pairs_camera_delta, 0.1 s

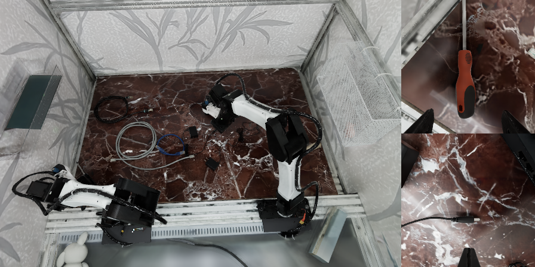R 86 -28 1015, -13 37 92, 67 -65 36, 0. L -441 205 863, -17 5 98, 75 -64 17, 64. Camera 939, -1 -47 -88

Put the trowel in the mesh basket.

R: position x=+6 y=+3 z=-1 rotation rx=-0.4 ry=+1.3 rz=-0.7 | L: position x=+0 y=+0 z=+0 rotation rx=+0.0 ry=-0.1 rz=+0.1 grip=-1
